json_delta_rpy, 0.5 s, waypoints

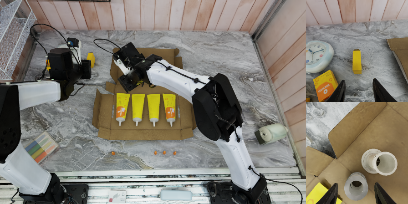R 430 82 40, 37 32 -87, 66 -75 0, 57. L 493 268 84, 85 -6 -53, -7 -100 0, 43. Camera -5 8 702, 45 -3 -89, -2 -100 3

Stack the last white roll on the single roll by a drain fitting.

{"right": {"position": {"x": -18.1, "y": -45.1, "z": 48.5}, "rotation": {"roll": 1.1, "pitch": -1.1, "yaw": -3.4}, "grip": 0.62}, "left": {"position": {"x": -82.5, "y": 6.0, "z": 22.6}, "rotation": {"roll": 0.0, "pitch": -1.1, "yaw": 0.0}, "grip": 0.48}}
